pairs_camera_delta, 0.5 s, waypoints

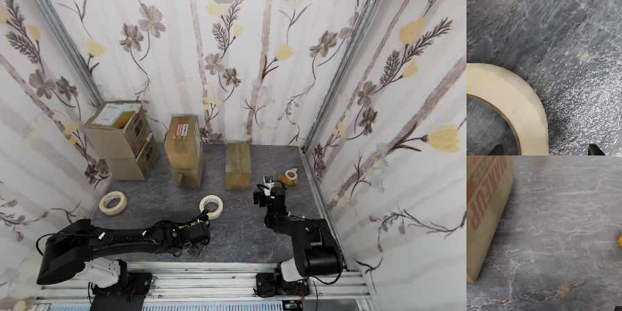R 159 172 931, -10 -34 94, 99 -13 6, 95. L -155 366 795, 15 41 90, 87 38 -32, 55. Camera 883, 3 -67 -75

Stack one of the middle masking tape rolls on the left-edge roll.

R: position x=+0 y=+0 z=+0 | L: position x=+0 y=+7 z=+20 rotation rx=+0.4 ry=+0.4 rz=+0.1 grip=+1
